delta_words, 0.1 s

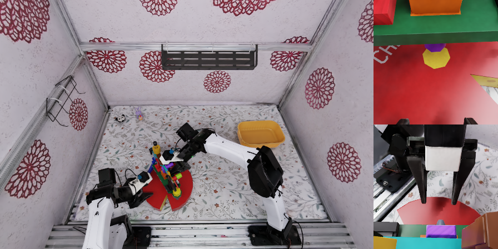R -82 724 343, -73 50 -47, -55 -1 83, 32. L -166 794 290, 66 64 39, 51 0 -86, 45. Camera 885, 0 77 64, 100 0 0

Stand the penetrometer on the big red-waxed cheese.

R right 1 down 15 near 1 tipaway 0 close 12 L right 0 tipaway 0 open 1
